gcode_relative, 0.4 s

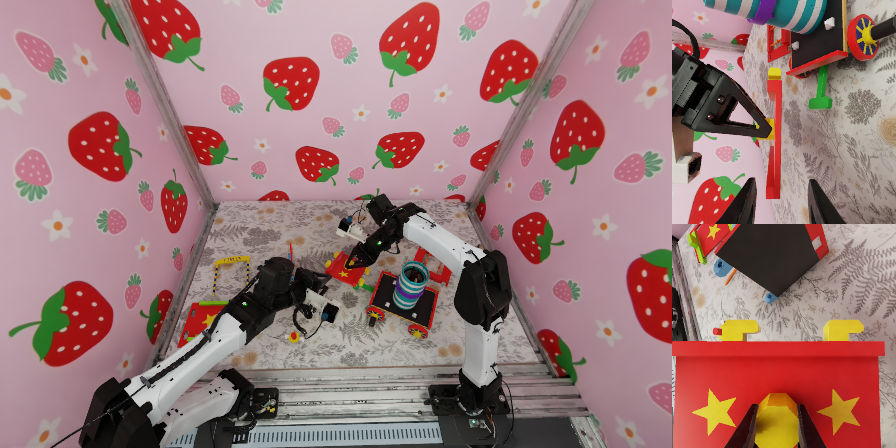R 331 2 167, -12 65 -75, 81 -37 -45, 26. L 247 79 199, 53 -70 -48, -44 26 -86, 34. Camera -132 66 863, 67 -2 -74, -2 -100 1

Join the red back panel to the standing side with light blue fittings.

T1 G91 G1 X-1.9 Y4.7 Z-1.0 A0.5 B0.5 C1.0 S0.0
T2 G91 G1 X-1.2 Y0.2 Z-1.1 A0.1 B0.4 C-0.2 S32.8
